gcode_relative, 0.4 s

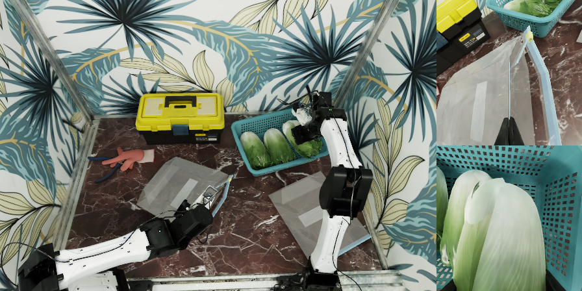R 506 -345 152, 38 7 -92, 33 -94 6, 64. L 229 39 179, 75 -29 -60, -53 -80 -28, 1. Camera -97 2 996, 56 -2 -83, -3 -100 1

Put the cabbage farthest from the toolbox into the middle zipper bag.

T1 G91 G1 X-47.8 Y28.3 Z3.6 A2.7 B4.7 C4.4 S58.9
T2 G91 G1 X0.3 Y0.0 Z0.3 A0.0 B0.0 C0.0 S0.0
